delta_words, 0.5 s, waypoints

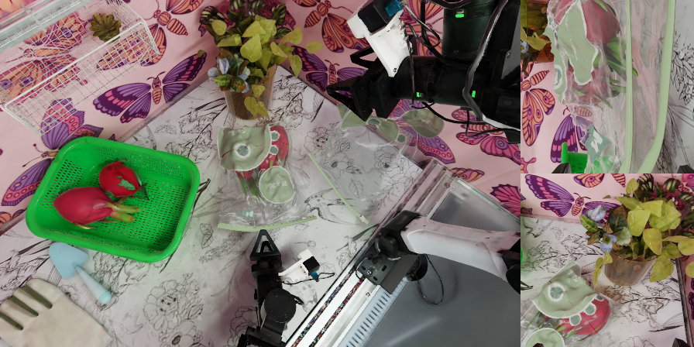R 140 352 324, -64 54 55, 60 -10 79, 70. L 16 689 119, -8 25 96, 12 96 -24, 58. Camera 749, 1 92 39, 100 -1 0

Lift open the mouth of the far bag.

R right 10 up 35 tipaway 2 cw 4 tipleft 10 L right 3 up 3 tipaway 1 cw 1 tipright 1 open 1
